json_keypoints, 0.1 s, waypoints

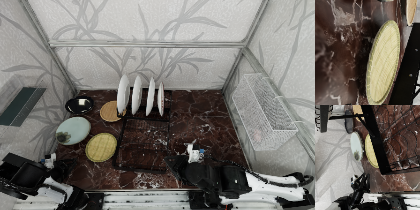R 104 -95 254, 56 67 -49, -32 -37 -87, 28. L 172 381 59, 73 -47 -50, 38 -32 87, 26. Camera -114 -41 887, 63 -2 -78, -1 -100 1
{"right": {"points": [37.4, -175.7, 312.9, 112.1, -86.6, 275.1, 96.9, -104.2, 233.4]}, "left": {"points": [85.0, 438.3, 118.5, 181.1, 373.9, 78.9, 163.5, 389.0, 38.8]}}

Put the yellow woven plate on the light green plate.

{"right": {"points": [37.8, -175.7, 312.5, 112.3, -86.4, 274.3, 96.8, -104.8, 232.1]}, "left": {"points": [91.6, 424.5, 120.6, 183.2, 350.4, 87.7, 166.5, 363.8, 45.4]}}
